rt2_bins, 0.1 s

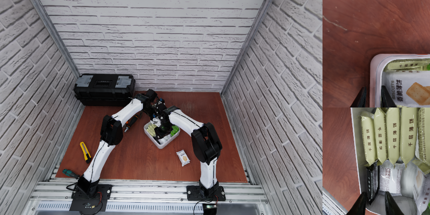R 294 -53 78, -11 30 -95, 62 -73 -30, 27. L 461 -31 48, 10 -41 -91, -72 -66 22, 25. Camera -114 -57 900, 61 0 -79, 1 -100 1

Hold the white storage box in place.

0 128 128 128 127 128 127 181 128 128 128 128 128 128 186
